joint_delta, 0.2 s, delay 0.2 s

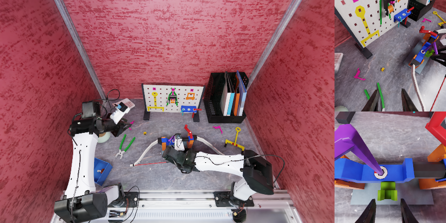R joints 67 95 58 -26 40 51, 246 -11 100, 73 6 -68, 10 -99 3, 35. L joints 12 71 80 -66 41 45, 290 254 296, 54 -55 -64, -72 -70 0, 35. Camera -111 64 879, 63 -2 -77, -1 -100 2

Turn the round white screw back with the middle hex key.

R518484535450505515501 L500500500500500500499
